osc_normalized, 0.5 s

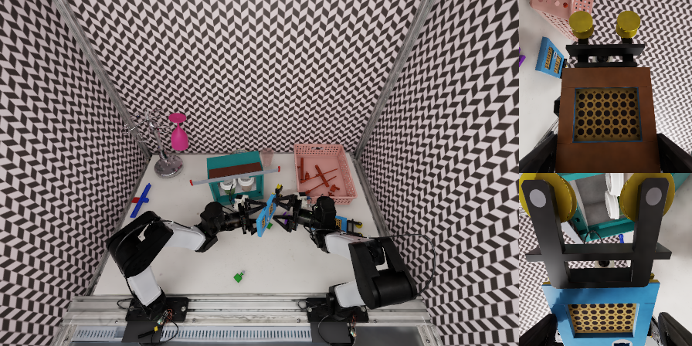R 296 -105 165, 37 92 -12, -22 -4 -97, 90. L 275 -62 170, 25 -97 -1, 20 4 98, 86. Camera -119 -55 878, 64 1 -77, 0 -100 -1

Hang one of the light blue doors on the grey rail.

[-0.009, -0.012, 0.007, 0.000, 0.000, 0.000, -0.93, -0.008, -0.008, 0.002, -0.003, -0.008, 0.017, 0.05]
